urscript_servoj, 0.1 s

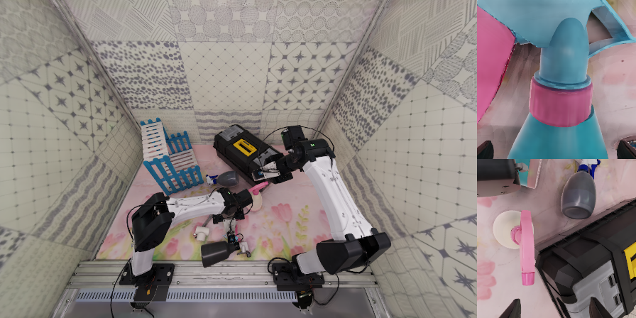R joints 12 88 100 -80 -19 -99, 310 -183 276, 27 40 -88, 85 32 41, 52. L joints -60 117 85 -56 -11 112, 221 -14 31, 15 6 -99, -15 99 3, 94. Camera -47 -60 802, 64 -1 -77, 0 -100 0
servoj([0.2103, 1.5398, 1.7523, -1.4034, -0.3359, -1.7303]) # right
rq_move(115) # right
servoj([-1.0399, 2.0440, 1.4803, -0.9703, -0.1864, 1.9497]) # left
rq_move(0) # left

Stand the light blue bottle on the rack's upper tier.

rq_move(118) # right
servoj([-1.0362, 2.0502, 1.4715, -0.9333, -0.2096, 1.9534]) # left
rq_move(109) # left
